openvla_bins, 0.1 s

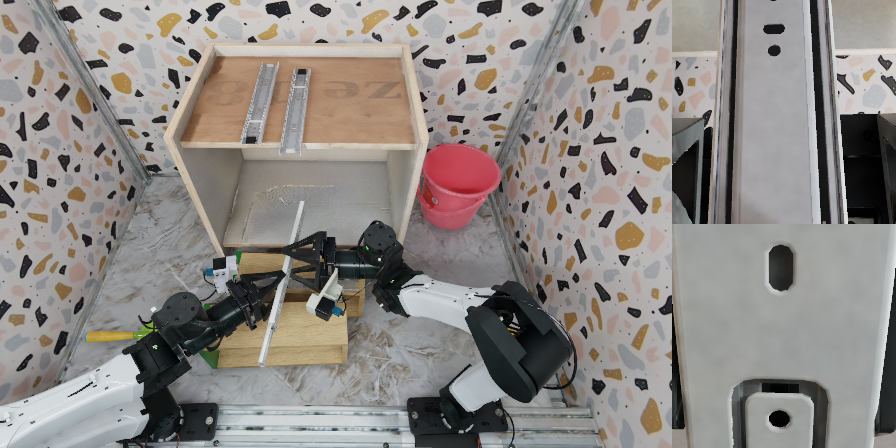R -89 78 740, -100 -2 4, -2 -62 -78, 80. L -110 113 716, 78 -48 40, 2 -62 -78, 39. Camera 878, 0 -62 -79

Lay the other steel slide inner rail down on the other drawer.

129 128 128 128 126 125 107 128 128 128 128 128 128 0
